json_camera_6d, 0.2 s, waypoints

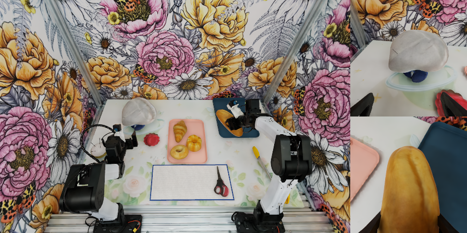R 316 29 991, -30 6 95, 89 -36 30, 62. L -263 91 927, -1 -56 83, 100 -7 -3, 93. Camera 886, -1 -65 -76
{"right": {"position": [0.316, 0.029, 0.991], "rotation": [-0.355, -0.933, -0.057, 0.886, -0.355, 0.299], "gripper": 0.062}, "left": {"position": [-0.263, 0.091, 0.927], "rotation": [-0.073, -0.824, -0.562, 0.997, -0.067, -0.033], "gripper": 0.093}}

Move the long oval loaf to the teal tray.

{"right": {"position": [0.343, 0.000, 1.002], "rotation": [-0.284, -0.957, -0.061, 0.929, -0.290, 0.230], "gripper": 0.057}, "left": {"position": [-0.263, 0.091, 0.927], "rotation": [-0.073, -0.824, -0.562, 0.997, -0.067, -0.033], "gripper": 0.093}}
